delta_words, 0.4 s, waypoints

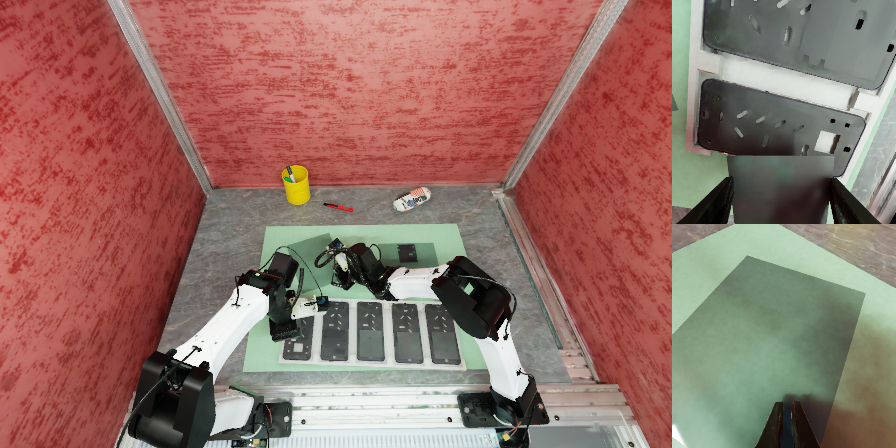R -11 865 490, -56 62 55, 69 0 72, 4. L -130 802 289, 14 99 5, 20 2 -98, 67. Camera 883, -1 79 61, 100 2 0

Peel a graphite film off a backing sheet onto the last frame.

R right 2 down 7 near 2 tipnear 1 cw 1 tipright 1 close 1 L right 18 down 22 near 23 tipaway 5 cw 14 tipright 3 close 3
